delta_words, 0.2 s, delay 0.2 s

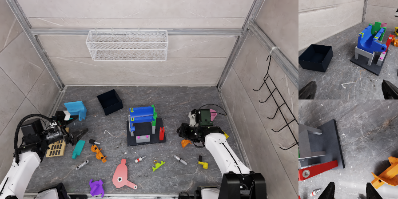R 170 755 417, -34 81 47, 89 45 -12, 45. L -321 656 406, 73 24 64, 66 0 -75, 94. Camera 873, 0 76 65, 100 0 0

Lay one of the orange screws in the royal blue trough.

R right 41 down 22 near 7 tipnear 2 cw 22 tipleft 4 close 1 L right 0 tipaway 0
